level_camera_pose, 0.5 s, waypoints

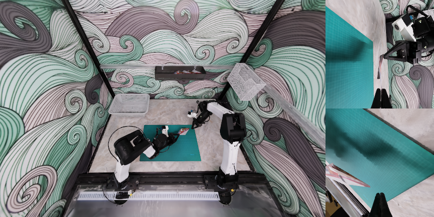R 245 731 412, -46 84 -27, 74 54 40, 0. L 116 716 340, 81 24 54, 31 -95 -4, 1. Camera 800, 0 76 65, 100 0 0
R561683353454584473574554540000 L529679335581524554531405496001

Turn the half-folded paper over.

R562683354459588477577547542000 L527680333583526549551430450000
